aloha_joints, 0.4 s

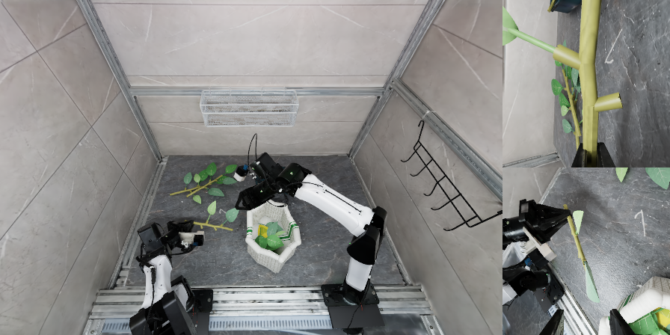R joints 49 106 110 -60 -24 20, 251 89 263, 2 65 -76, 60 -61 -51, 37. L joints 30 52 17 -9 50 113, 259 306 112, 78 -44 -45, -51 -2 -86, 9. Camera -127 77 902, 65 -3 -76, -4 -100 1
[0.520, 0.915, 0.296, -0.161, 0.874, 1.964, 0.10, 0.861, 1.858, 1.919, -1.055, -0.413, 0.341, 0.40]

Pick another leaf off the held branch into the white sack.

[0.520, 0.915, 0.296, -0.161, 0.874, 1.964, 0.00, 0.852, 1.984, 2.031, -1.154, -0.476, 0.247, 0.41]
